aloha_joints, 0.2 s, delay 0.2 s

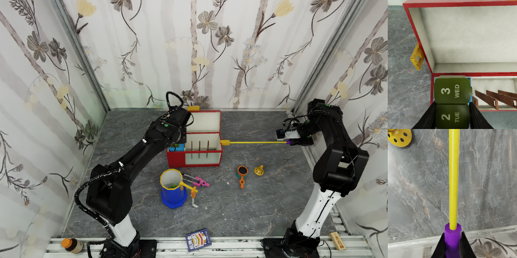R joints -17 117 107 -73 -9 -108, 413 -401 137, 16 11 -98, 99 1 16, 15. L joints -28 98 87 -47 -16 -25, 410 144 193, 58 2 -81, 2 -100 -1, 41. Camera -123 75 891, 63 -2 -77, -1 -100 1
[-0.491, 1.713, 1.513, -0.812, -0.288, -0.440, 0.43, -0.292, 2.034, 1.869, -1.274, -0.152, -1.878, 0.16]

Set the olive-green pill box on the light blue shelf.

[-0.499, 1.719, 1.442, -0.739, -0.298, -0.457, 0.39, -0.292, 2.034, 1.869, -1.274, -0.152, -1.878, 0.01]
